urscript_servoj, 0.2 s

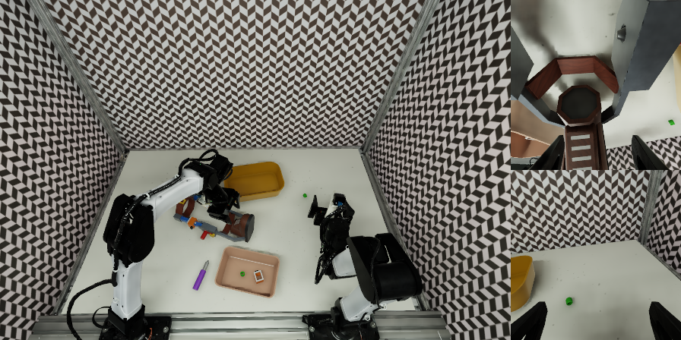R joints 5 90 11 75 15 4, 364 -312 132, 98 -17 -11, -17 -98 -4, 93. L joints -31 118 97 -60 21 -98, 338 28 94, -7 -39 -92, 91 -40 10, 62. Camera -114 -56 892, 63 0 -77, -1 -100 -1
servoj([0.0850, 1.5787, 0.1910, 1.3006, 0.2620, 0.0641]) # right
rq_move(0) # right
servoj([-0.5419, 2.0670, 1.7012, -1.0416, 0.3671, -1.7129]) # left
rq_move(86) # left

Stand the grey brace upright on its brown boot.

servoj([-0.5450, 2.0824, 1.6896, -1.0889, 0.3827, -1.7183]) # left
rq_move(89) # left
